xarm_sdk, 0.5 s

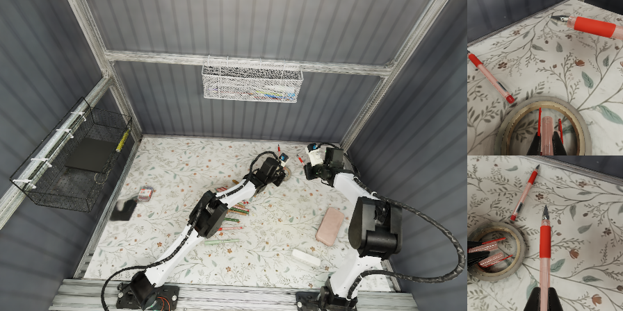R 512 -304 100, 68 21 -71, 32 -95 3, 8. L 530 -203 38, 62 -64 -46, -71 -70 1, 12. Camera -69 31 871, 63 0 -77, 4 -100 2
right.set_servo_cartesian([511.5, -304.2, 99.9, 177.8, -45.0, 20.1])
right.set_gripper_position(71)
left.set_servo_cartesian([529.8, -202.6, 38.2, 179.1, -62.6, -44.7])
left.set_gripper_position(104)

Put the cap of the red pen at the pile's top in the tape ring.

right.set_servo_cartesian([511.6, -304.2, 99.9, 177.7, -45.0, 20.3])
right.set_gripper_position(0)
left.set_servo_cartesian([536.7, -195.5, 27.3, 179.3, -62.0, -43.1])
left.set_gripper_position(0)
